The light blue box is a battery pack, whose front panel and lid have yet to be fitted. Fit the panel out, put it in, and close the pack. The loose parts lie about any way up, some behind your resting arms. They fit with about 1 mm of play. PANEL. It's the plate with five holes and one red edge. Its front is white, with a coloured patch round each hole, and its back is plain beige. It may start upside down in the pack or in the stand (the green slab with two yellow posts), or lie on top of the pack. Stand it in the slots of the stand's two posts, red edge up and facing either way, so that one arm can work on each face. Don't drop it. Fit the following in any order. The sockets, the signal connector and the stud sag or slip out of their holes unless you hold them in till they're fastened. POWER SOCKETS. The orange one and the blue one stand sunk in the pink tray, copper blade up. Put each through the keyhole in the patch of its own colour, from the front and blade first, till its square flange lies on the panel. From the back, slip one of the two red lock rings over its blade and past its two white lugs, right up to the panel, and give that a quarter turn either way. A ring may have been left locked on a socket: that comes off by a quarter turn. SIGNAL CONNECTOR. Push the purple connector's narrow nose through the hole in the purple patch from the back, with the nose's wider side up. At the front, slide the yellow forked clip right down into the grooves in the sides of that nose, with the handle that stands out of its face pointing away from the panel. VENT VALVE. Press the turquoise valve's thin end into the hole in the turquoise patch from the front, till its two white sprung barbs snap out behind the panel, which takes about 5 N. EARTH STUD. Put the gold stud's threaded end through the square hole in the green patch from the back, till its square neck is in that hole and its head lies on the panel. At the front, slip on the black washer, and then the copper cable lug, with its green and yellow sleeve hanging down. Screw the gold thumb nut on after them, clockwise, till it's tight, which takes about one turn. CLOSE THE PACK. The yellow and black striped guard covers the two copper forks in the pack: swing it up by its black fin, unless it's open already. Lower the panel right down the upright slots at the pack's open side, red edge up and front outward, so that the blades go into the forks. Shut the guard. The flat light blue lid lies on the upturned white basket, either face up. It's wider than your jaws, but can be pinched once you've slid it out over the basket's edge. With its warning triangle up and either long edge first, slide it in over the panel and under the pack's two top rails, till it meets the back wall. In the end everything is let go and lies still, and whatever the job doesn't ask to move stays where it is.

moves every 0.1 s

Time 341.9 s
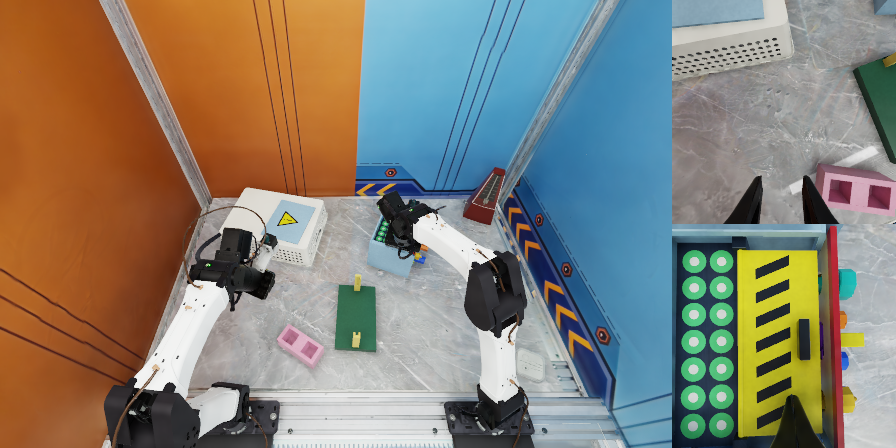C550 R556697395521588543593496463000 L458683354520588544591500458031

R496476496504500502500
R496476497504500503500
R496475497504500503500
R496477498504501503500
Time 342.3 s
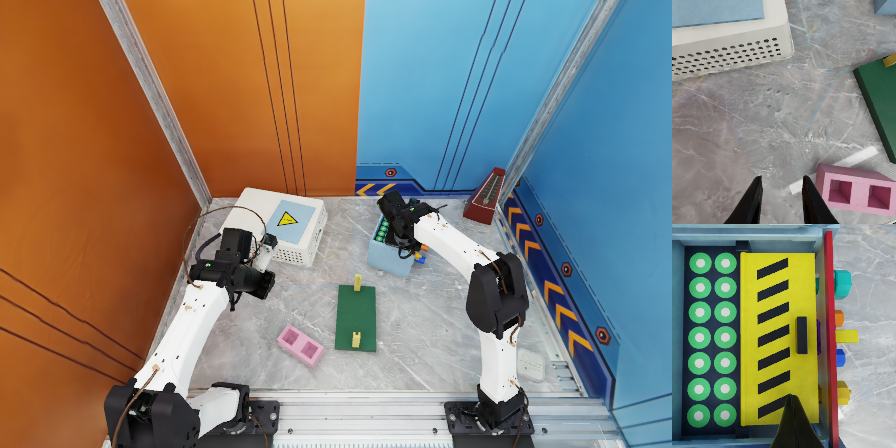C550 R555695394520588543593496464000 L458683354520588544591500458031

R497484499503501502500
R499495499
R501504499
R501506500
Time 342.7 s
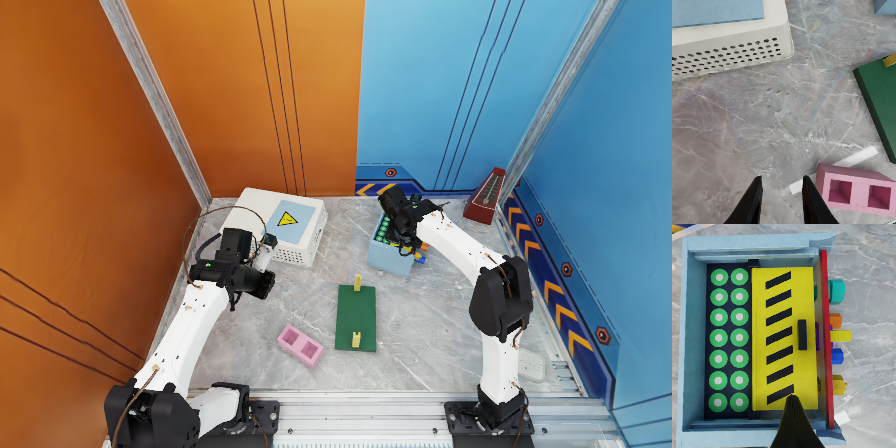C550 R554689394518587546593500463000 L458683354520588544591500458031

R501506500
R501506501
R500505501
R500505501
R500505501
R500505501
R501505501
R500505501 L501502514502499499500
R500505501 L502503528504498498500
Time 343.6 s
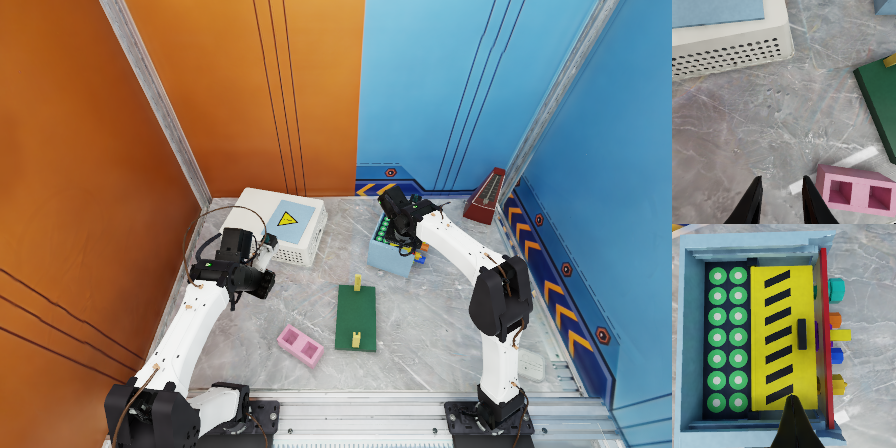C550 R554690393519587546593500463000 L458683355520588543591500458031

R500504501 L503505542506498498500
L503502550508497497500
L503496554511497496500
L504493556512497496468
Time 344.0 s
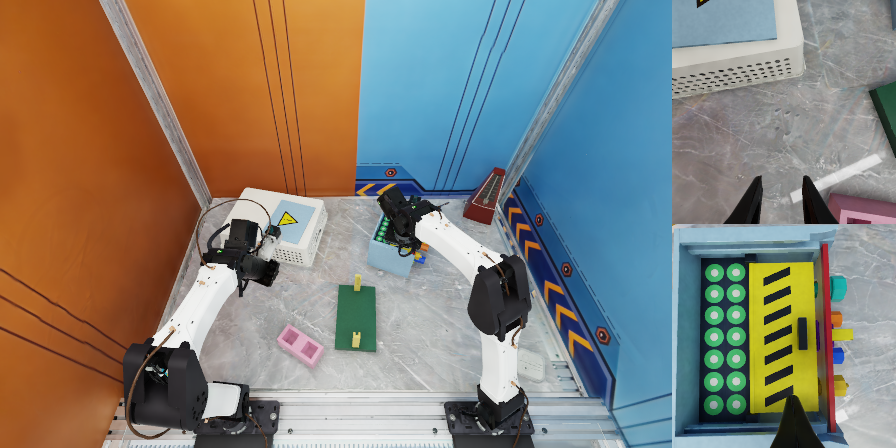C550 R554691394519587545593499463000 L458688367520587546591500460021

L504493557513497495468
L505494556512497495489
L505494556512497495500
L505494556512497495500
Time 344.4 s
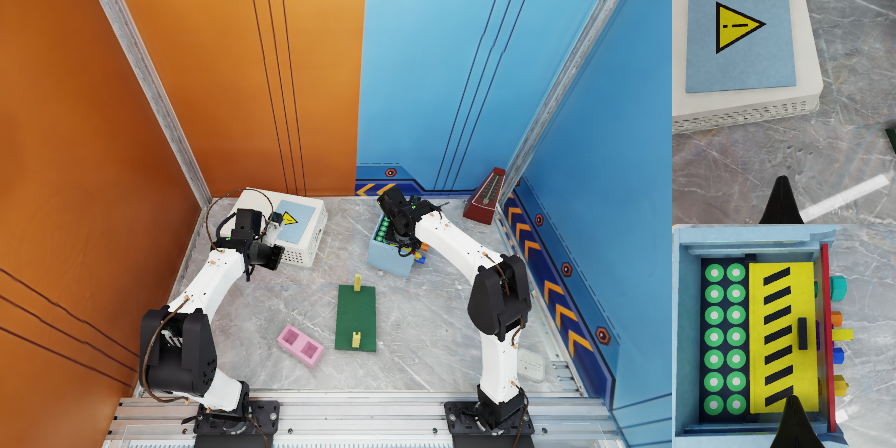C550 R554691394519587545593499463000 L459690382521583552592501462000

L505494556512497495500
L504495555512497495500
L504494555512497495500
L504494555512497495500
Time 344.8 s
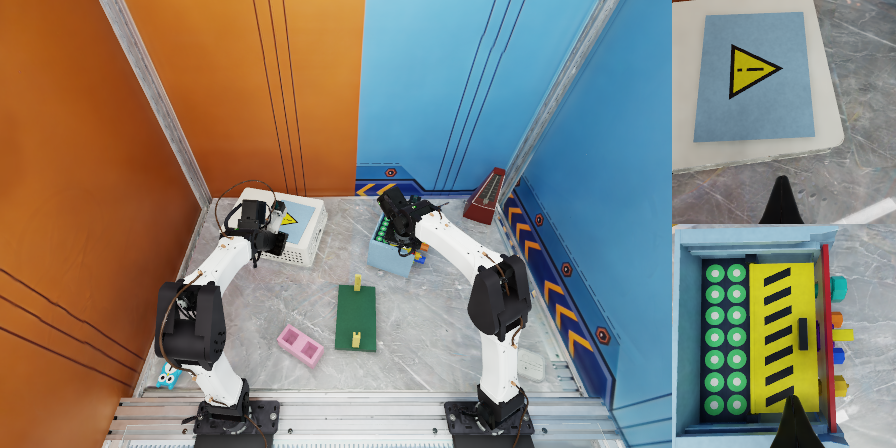C550 R554691394519587545593499463000 L460692397522578559593501464000

L504494555511497495500
L503495551511497495500
L503495546510498496500
L502495538509498496500
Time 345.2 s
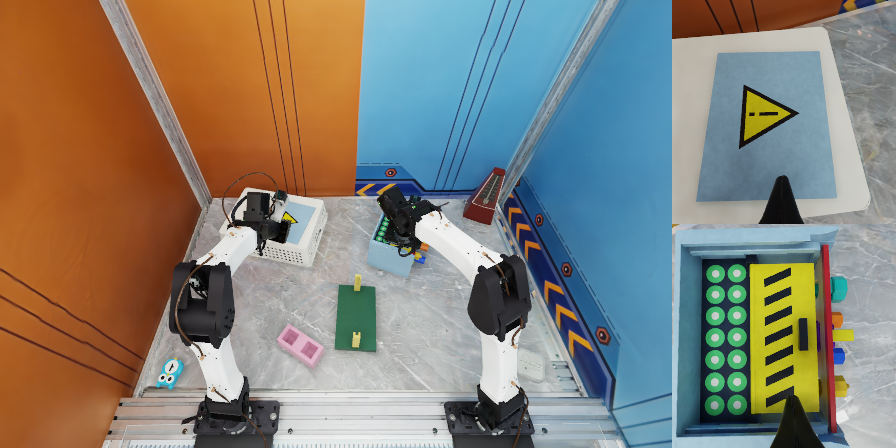C550 R554691394519587545593499463000 L461694410522573564594501466000

L502493529507499497500
L502493524506499497500
L501493522506499497500
L501495522505499497500
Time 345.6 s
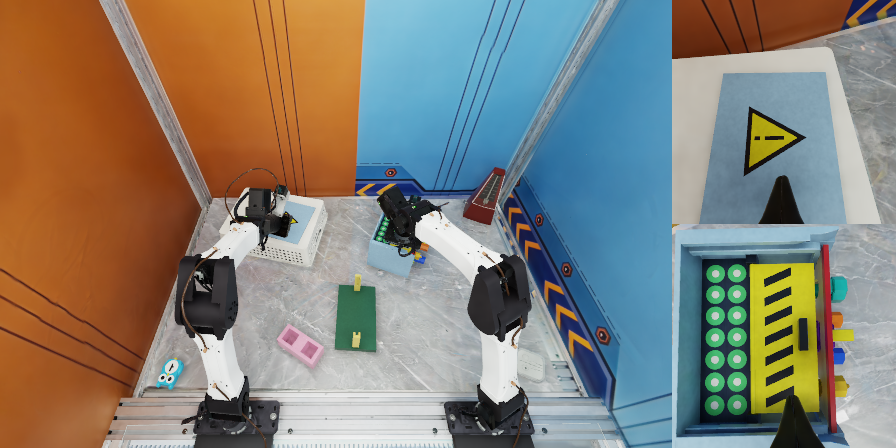C550 R554691394519587545593499463000 L462693416523570567594501467000

L501497520505499497500
L501497518504499497500
L501497517504499498500
L501496518504499498500
